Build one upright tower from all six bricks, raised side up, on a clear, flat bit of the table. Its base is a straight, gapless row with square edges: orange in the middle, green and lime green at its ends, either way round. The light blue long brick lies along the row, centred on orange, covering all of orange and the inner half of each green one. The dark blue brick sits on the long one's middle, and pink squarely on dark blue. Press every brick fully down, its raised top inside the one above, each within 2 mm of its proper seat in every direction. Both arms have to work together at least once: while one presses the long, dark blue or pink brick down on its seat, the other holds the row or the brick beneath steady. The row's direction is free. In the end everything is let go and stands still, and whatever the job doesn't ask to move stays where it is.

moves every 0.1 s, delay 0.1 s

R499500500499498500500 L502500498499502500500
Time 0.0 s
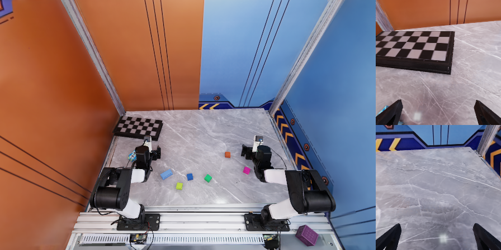C550 R591702377510544589599499490095 L438703377493544590600509503094

R497500500498495500500 L504499495498505500500
R493498499495488500495 L509498489496512500500
R490495499494483500495 L514495483495518501500
R486490501493478500494 L517495478493522501494
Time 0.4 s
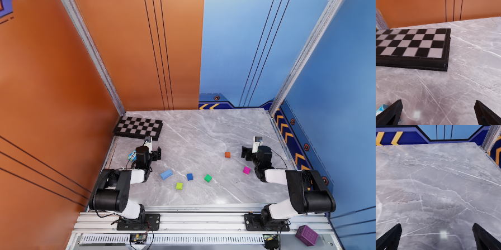C550 R590705375503550586600499497091 L440703375500546589600508496094

R482487503493474500500 L520499474491526502494
R480489501492472499494 L523503472489528502494
R479492498491471498500 L524505470488529503500
R477494495490470498495 L525504470489529503495
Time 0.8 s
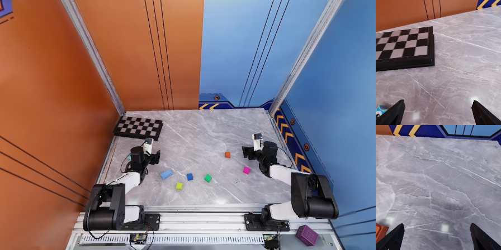C550 R588702376487556582599500516085 L443701369516552584597509476087

R477493494490470497500 L525499472490530503500
R478494493490470497494 L524496473491530503495
R479498492489470496495 L524494473491530503500
R480502490488470496494 L524495471492530504495
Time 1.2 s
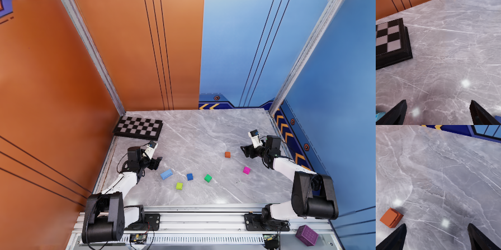C550 R583699377469562572591499541079 L449702362534561571587508451082

R480503488488471496500 L524495469492529504500
R481502487489471495495 L523495468492529504495
R481501486489471495500 L522494468492529504500
R481500486490471494494 L523493467493529504495
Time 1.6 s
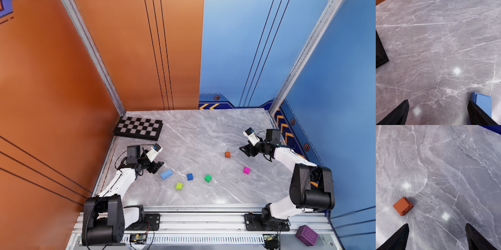C550 R579699376455572553575498566073 L455701354548570553569507428075

R482500486490471494500 L523494466493529504500
R480500484490471494494 L524497465492529505495
R479499484490470494500 L524497465491529505500
R479499483490470493495 L523497465492529505495
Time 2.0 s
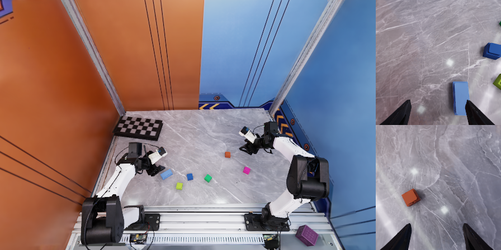C550 R575698376450579536556497583066 L460699346554576535548507412070

R481499482491471493500 L521496465492528505500
R482499482491472492495 L520496464492527506495
R485500481491472491500 L519496465493527506500
R485507483492476491495 L517496466493526508500
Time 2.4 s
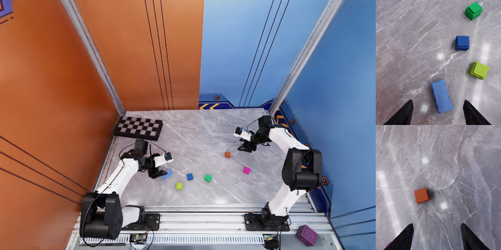C550 R570697375450584519531497595061 L467698338556581516522504402064

R486513484493479492500 L515497466494526509500
R485525484493486495500 L514498468494524509494
R485532489494491497500 L512500468495523509494
R487531492496495498500 L511510474495518508500
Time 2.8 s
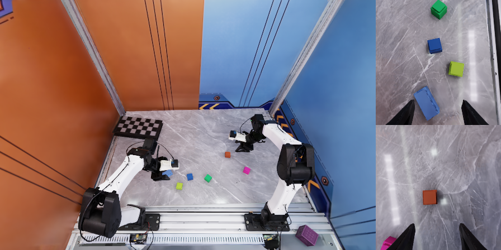C550 R566701373453588509516498599058 L472697331552585502499502400061

R489528493496497499500 L510516480496513506500
R492519496497499500500 L506516487496508504500
R495511498 L504517490497504503500
R496507496 L504517493498502502500
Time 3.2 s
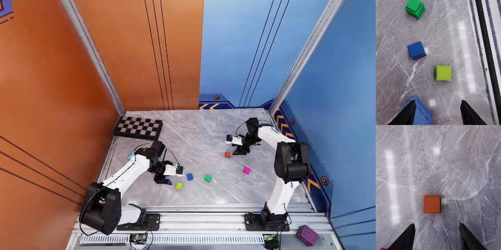C550 R564708373453588508512498599058 L476702326547588493485500401059

R497506494496500500500 L505516493
R497507492495500500500 L505514495
R497507491495500500500 L504512496
R496507491495500500500 L503510496
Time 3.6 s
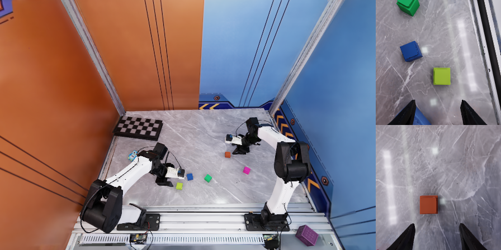C550 R564708374453588508512497599058 L477706325546588493483501401059

R497506492495500500500 L503510495497499500500
R498504494496500500500 L503510495497499500500
R500502495 L503510494497500500500
R500499497 L502507494497500501500
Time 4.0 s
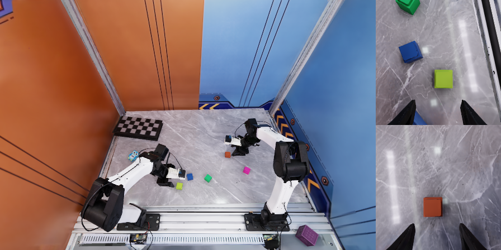C550 R563710372453588505512500599058 L478708325546588493484501401059

R500499498 L501505494497500501500
L500503494497500501500
L500503494496499501500
L499503493496500501500
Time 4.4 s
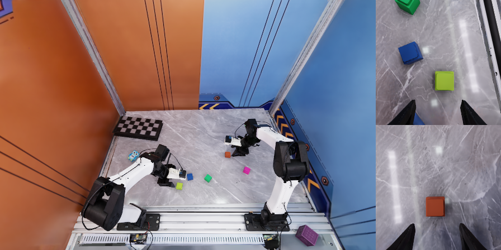C550 R563710371454588504512502599058 L479708326546588494484501401059

L499503493496500501500
L499502494497500500500
L499502494497500500500
L500501495
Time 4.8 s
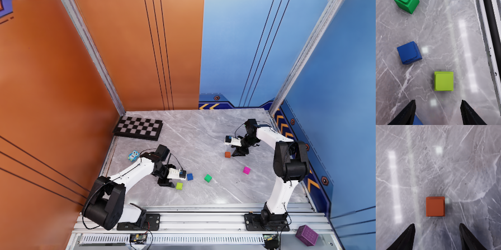C550 R563710371454588504512502599058 L478709325546588493484500401059

L500500496
L501500498
hold
hold
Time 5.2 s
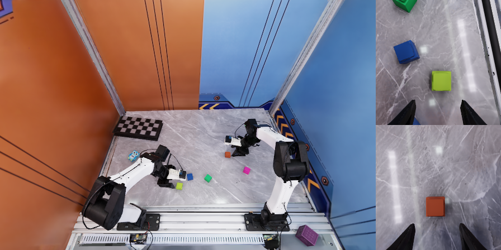C550 R563710371454588504512502599058 L478709324546589492484499401059

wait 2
R499501501 L502501499
R498503501 L503503499
R495510500 L506509497
R492515500 L509514497
R493514501 L508511500
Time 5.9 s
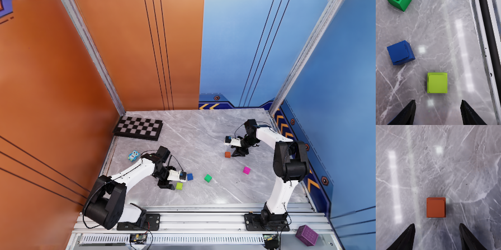C550 R562711371454588504512502599058 L479711322545588489484496401059

R493514504501499500500 L509509504
R495515505 L509507507503500499500
R495517504 L509509505503500499500
R495516502 L507509505
